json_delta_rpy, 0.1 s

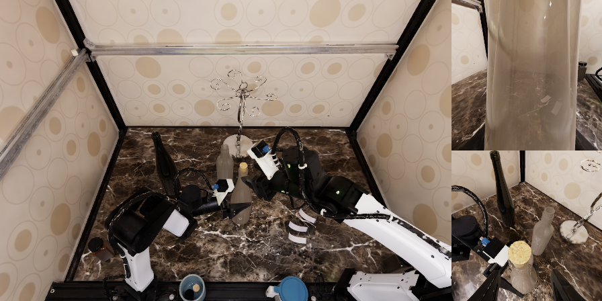R 262 -16 323, 57 66 -49, 76 -65 1, 56. L 279 -5 160, 26 -97 0, -97 -26 -1, 65. Camera -127 54 899, 63 0 -77, 1 -100 0

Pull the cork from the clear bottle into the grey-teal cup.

{"left": {"grip": 0.27}}
